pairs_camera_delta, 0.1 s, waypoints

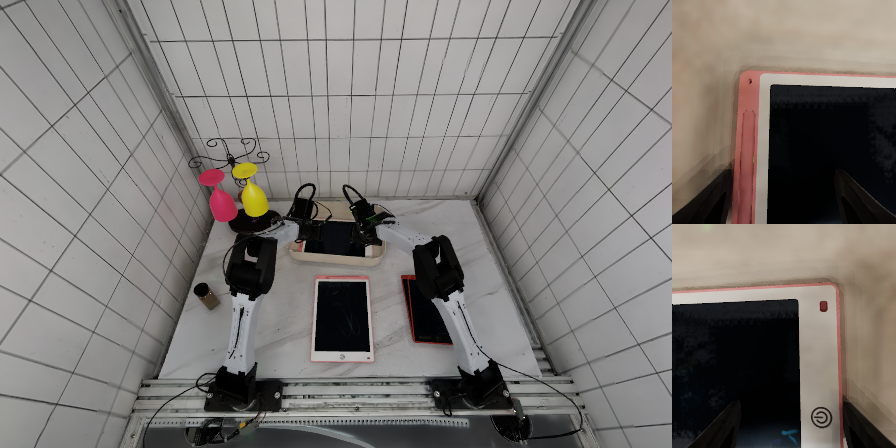R 109 52 1081, -2 20 98, 99 12 0, 71. L -104 34 1099, 11 10 99, 99 -1 -11, 71. Camera 892, -1 -63 -77

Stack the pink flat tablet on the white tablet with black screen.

R: position x=-24 y=-18 z=-25 rotation rx=-1.7 ry=-4.7 rz=-0.5 grip=-1 | L: position x=+28 y=-5 z=-27 rotation rx=-2.3 ry=+4.7 rz=+1.7 grip=-1
